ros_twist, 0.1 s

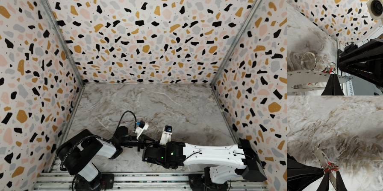R 153 -45 162, 68 2 -74, -17 -97 -18, 13. L 165 -11 143, -2 -100 -8, -76 -4 65, 2. Camera -121 57 875, 64 -1 -76, 0 -100 2

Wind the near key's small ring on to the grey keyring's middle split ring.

right_twist: {linear: {x: 0.000, y: 0.000, z: 0.000}, angular: {x: 0.00, y: 0.00, z: 0.00}}
right_gripper: {position: 0.012}
left_twist: {linear: {x: 0.000, y: -0.010, z: -0.015}, angular: {x: 0.03, y: 0.00, z: -0.06}}
left_gripper: {position: 0.000}
